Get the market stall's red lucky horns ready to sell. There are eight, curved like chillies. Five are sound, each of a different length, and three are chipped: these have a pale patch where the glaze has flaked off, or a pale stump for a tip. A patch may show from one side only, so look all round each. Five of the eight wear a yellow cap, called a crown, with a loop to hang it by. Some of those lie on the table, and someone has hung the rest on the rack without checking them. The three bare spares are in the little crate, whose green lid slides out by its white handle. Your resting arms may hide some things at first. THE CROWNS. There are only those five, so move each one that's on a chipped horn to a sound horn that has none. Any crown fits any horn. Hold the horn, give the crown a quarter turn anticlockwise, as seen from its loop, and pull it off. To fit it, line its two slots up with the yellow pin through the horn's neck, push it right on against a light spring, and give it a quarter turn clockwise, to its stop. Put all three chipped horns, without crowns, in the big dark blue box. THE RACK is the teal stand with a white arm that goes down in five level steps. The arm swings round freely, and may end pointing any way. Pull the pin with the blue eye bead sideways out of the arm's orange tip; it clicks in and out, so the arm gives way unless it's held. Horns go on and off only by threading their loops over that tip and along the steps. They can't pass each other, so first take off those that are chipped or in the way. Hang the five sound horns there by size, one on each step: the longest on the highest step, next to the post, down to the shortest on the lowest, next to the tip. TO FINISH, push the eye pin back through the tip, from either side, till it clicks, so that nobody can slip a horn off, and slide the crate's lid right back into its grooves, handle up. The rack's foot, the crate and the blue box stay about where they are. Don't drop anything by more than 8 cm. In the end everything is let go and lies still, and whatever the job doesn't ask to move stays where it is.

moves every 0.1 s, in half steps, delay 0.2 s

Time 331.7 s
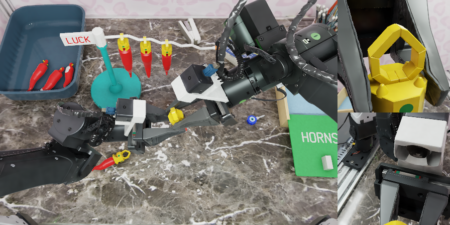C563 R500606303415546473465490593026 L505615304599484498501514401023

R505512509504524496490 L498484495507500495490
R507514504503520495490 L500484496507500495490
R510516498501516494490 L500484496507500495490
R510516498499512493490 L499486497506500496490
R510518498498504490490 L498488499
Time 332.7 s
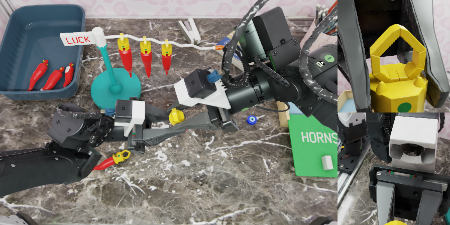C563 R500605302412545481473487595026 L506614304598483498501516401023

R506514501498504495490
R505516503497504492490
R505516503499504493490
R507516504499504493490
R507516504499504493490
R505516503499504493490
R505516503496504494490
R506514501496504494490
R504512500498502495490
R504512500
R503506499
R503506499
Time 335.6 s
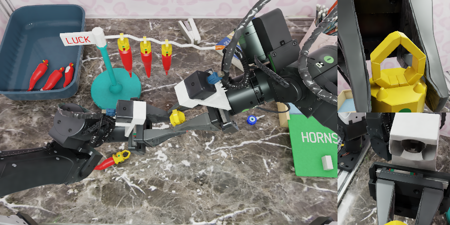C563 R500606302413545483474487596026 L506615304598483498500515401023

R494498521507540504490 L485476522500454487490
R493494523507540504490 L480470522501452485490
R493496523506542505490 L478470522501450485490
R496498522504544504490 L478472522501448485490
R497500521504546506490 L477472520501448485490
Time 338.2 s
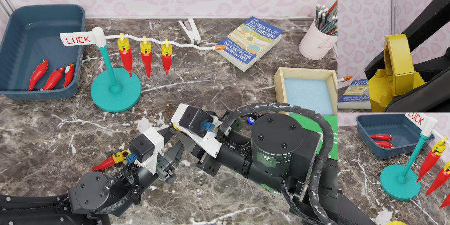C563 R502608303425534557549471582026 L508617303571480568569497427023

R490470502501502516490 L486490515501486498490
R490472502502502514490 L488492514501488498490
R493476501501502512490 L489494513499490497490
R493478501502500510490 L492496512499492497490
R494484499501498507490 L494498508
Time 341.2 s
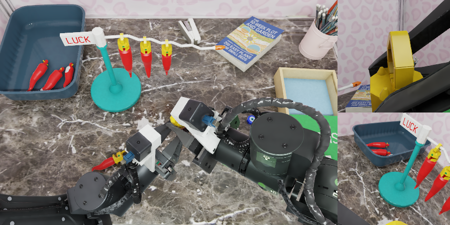C563 R500605304424529559553474581027 L506614305566476571573496431023

R503500508 L526494470507520504490
R502496514504506502500 L538492459509528504490
R499494515504506502500 L541494458509528504490
R517494502503508499500 L540494460509528504490
R534496490502506496500 L539494461509528504490
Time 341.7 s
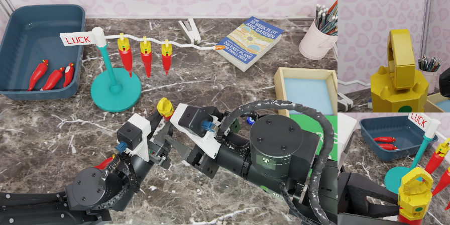C563 R500607302423533555550475583047 L500615311554478581582492443023

R541494480500506496500 L537496465508528506490
R545498473 L523496480506518505490
R536490477496500494500 L522514504500508504490
R530482484495498491500 L526534524493502505490
R523474494496500494500 L536560540488496507490
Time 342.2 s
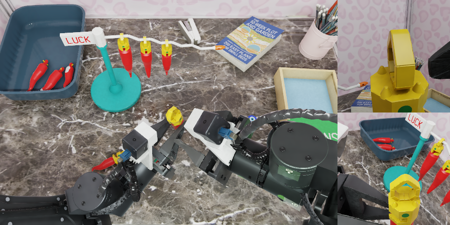C563 R506604298424532556550474583047 L505613306563476573575494434023

R517470497 L538576550484492510490
R515476501499500497500 L537578552482490509490
R511486501 L523554543485492504490
R506496501 L521554544485490504490
R503504499 L523564549483488507490
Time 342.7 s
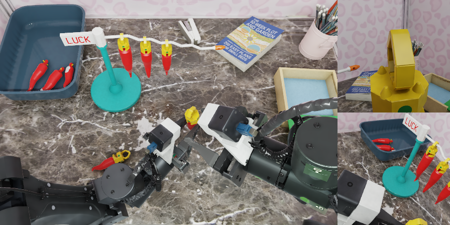C563 R509597297424533556550475583047 L514624311565485574575496434023

R502504501 L531584555481488511490
L521578548483488512490
L518580549480486513490
L519582552480484513490
L526590560479482514490
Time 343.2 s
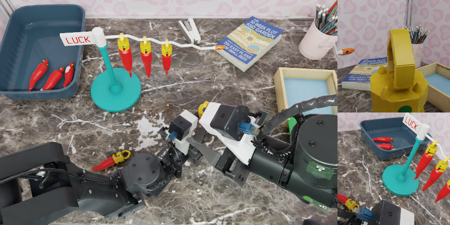C563 R510597297424534555549475583047 L521633318564492577577495436023

L514584549481484515490
L511584555483480516490
L513578564484476514490
L520582577484472514490
L506574561486476515490
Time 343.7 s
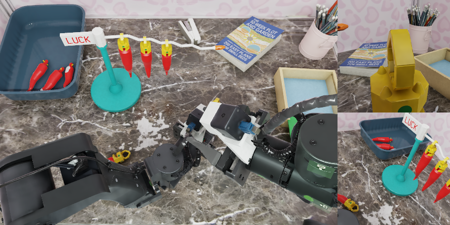C563 R510597297424534556549474583047 L528643325560501580580495440023

L501566565488472516490
L506558574490468515490
L515554592491462513490
L499554571491468513490
L492552570493466514490
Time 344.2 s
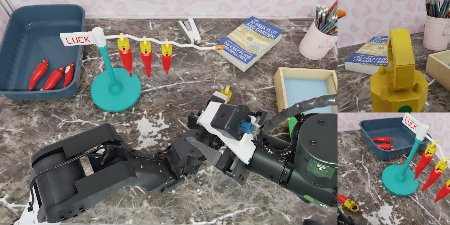C563 R510597297424534556549474583047 L536648337550505586587496450023

L494546575495462515490
L506538592497458514490
L494540571496466513490
L490542571497466516490
L493542572497464516490
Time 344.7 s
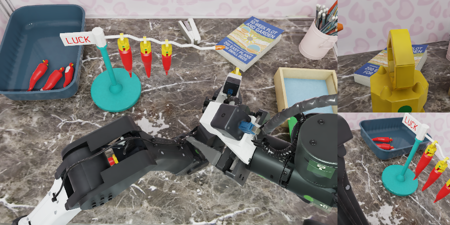C563 R510597297424534556549474583047 L543647351535504594594496465023

L505536580497464514490
L496540567496468513490
L483542556496472513490
L477542551496474512490
L478540549497476510490
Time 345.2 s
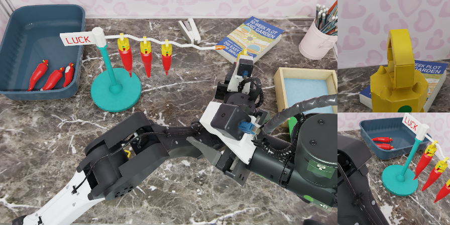C563 R510597297424534556549474583047 L548644363521501598598496479023

L478540545496480507490
L477540538496482509490
L473544527496486509490
L468546520493488510490
L464550514493490510490
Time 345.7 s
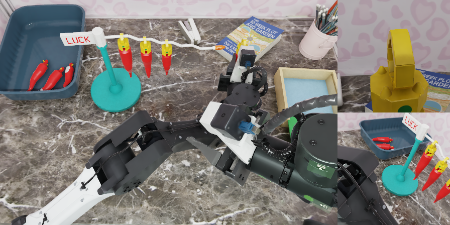C563 R510597297424534556549474583047 L548643369513499599599495487023

L461550512494492508490
L457544510494492508490
L463528511496492503490
L470510512499492502490
L477498511501492498490
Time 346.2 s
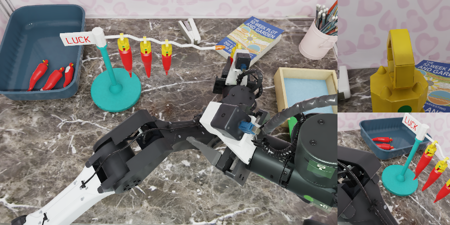C563 R510597297424534556549474583047 L545649370512502599599499488023

L478500509501492498490
L478502509500494500490
L478502509498494499490
L479504510497494501490
L485496508
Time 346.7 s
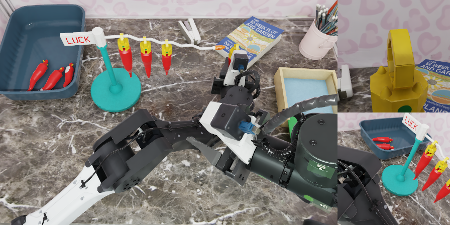C563 R510597297424534556549474583047 L544649370511501599599499489023

L494492504
L498492499
L501496498
hold
L501504498
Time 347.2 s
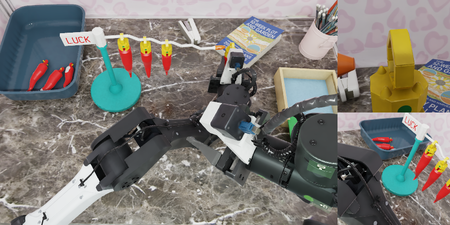C563 R510597297424534556549474583047 L541649371509502600600499491023

L501506498
L501504498
hold
hold
hold
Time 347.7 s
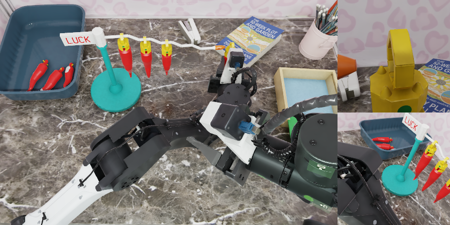C563 R510597297424534556549474583047 L541649371509502600600499491023

L494498499503500499490
L488496496
L487492496
L486486497504500496490
L485482499504500496490
L482484500504500496490
L486486502
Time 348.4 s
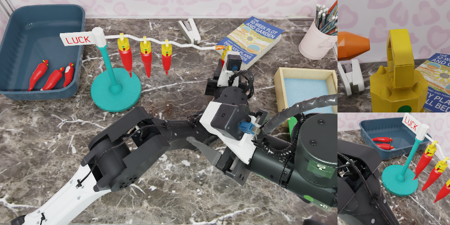C563 R510597297424534556549474583047 L539651370509504600600501491023

L491488505
L496488504
L497488505
L497488505
L497488505
L497488505
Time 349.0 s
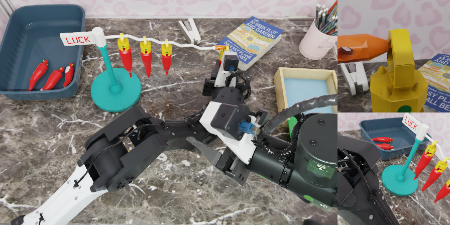C563 R510597297424534556549474583047 L538651370509503600600501491023

L496492504
L496496503
hold
L504502496
L504502496
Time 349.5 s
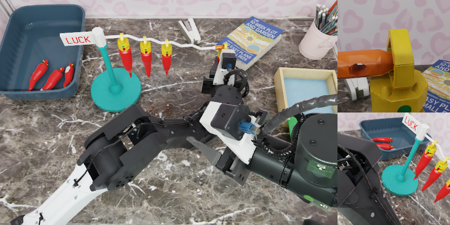C563 R510597297424534556549474583047 L537649371508501600600498492023

L504502496
L504502497
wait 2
L499500497500502500490
L500496496500506500490
L489496495
L480494495
L476492495
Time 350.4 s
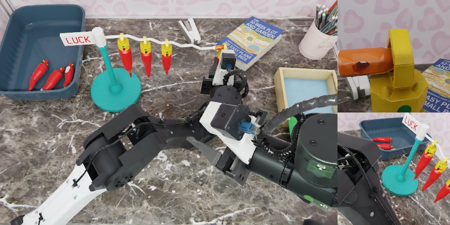C563 R510597297424534556549474583047 L536649370509502600600500492023

L472492497503502495490
L469494500504502497490
L470496498502502501490
L457498497500502518490
L446496496499502533490
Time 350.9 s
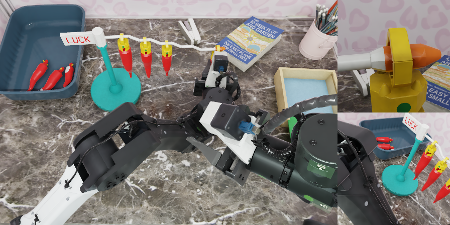C563 R510597297424534556549474583047 L531649368510503600600501490023

L437494496500502545490
L438490499500502549490
L460492500500504536490
L471488499501504521490
L476484499499504506490
